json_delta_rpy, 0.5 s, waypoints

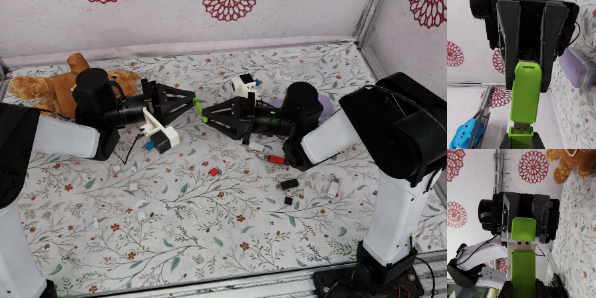R 325 -27 184, 18 98 6, 8 4 -100, 18. L 373 10 188, 13 -99 0, 0 0 -100, 17. Camera -117 -1 691, 57 -7 -82, -12 -99 0

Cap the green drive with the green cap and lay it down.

{"right": {"position": {"x": 0.7, "y": 7.4, "z": 3.9}, "rotation": {"roll": -1.5, "pitch": 0.0, "yaw": -0.5}, "grip": 0.00}, "left": {"position": {"x": -1.2, "y": -0.7, "z": 1.8}, "rotation": {"roll": -0.2, "pitch": -0.5, "yaw": -0.2}, "grip": 0.00}}
